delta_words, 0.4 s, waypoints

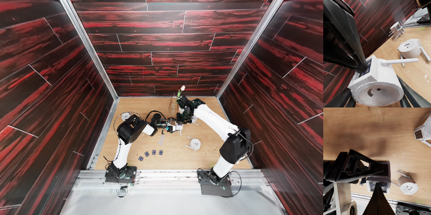R 132 630 362, -18 98 12, 98 18 -3, 0. L 127 679 370, 100 6 -2, -5 68 -74, 72. Camera 795, 0 78 63, 100 1 0

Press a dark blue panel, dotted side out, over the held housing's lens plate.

R right 4 down 33 near 4 tipnear 7 ccw 1 tipright 2 L right 2 up 15 near 3 tipaway 3 cw 1 tipright 2 close 41
